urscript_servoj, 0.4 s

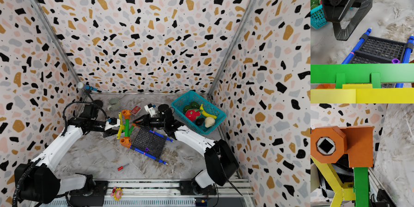R joints 35 88 57 10 -46 63, 280 41 251, 11 96 -24, 17 -26 -95, 39. L joints -8 75 59 -47 56 70, 257 130 226, 14 -86 -49, -98 -6 -18, 36. Camera -114 -55 889, 64 -1 -76, 0 -100 1
servoj([0.6102, 1.5342, 1.0009, 0.1713, -0.8080, 1.1082]) # right
rq_move(160) # right
servoj([-0.1340, 1.3084, 1.0359, -0.8233, 0.9788, 1.2175]) # left
rq_move(168) # left

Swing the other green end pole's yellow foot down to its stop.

servoj([0.6107, 1.5461, 1.0071, 0.1981, -0.8014, 1.0990]) # right
rq_move(161) # right
rq_move(197) # left
